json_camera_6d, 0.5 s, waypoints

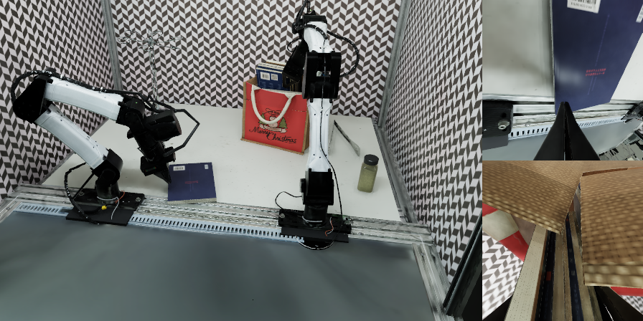R 169 -292 1412, -29 50 82, -37 73 -58, 63. L -221 57 1207, 27 75 60, 95 -32 -3, 0. Camera 733, 1 -85 -52
{"right": {"position": [0.169, -0.292, 1.412], "rotation": [0.880, 0.474, 0.029, -0.373, 0.727, -0.577], "gripper": 0.063}, "left": {"position": [-0.221, 0.057, 1.207], "rotation": [-0.171, -0.580, 0.797, 0.947, -0.319, -0.029], "gripper": 0.000}}

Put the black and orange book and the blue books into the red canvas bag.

{"right": {"position": [0.169, -0.262, 1.433], "rotation": [0.874, 0.484, 0.039, -0.364, 0.706, -0.607], "gripper": 0.023}, "left": {"position": [-0.221, 0.057, 1.207], "rotation": [-0.172, -0.580, 0.796, 0.948, -0.318, -0.028], "gripper": 0.000}}
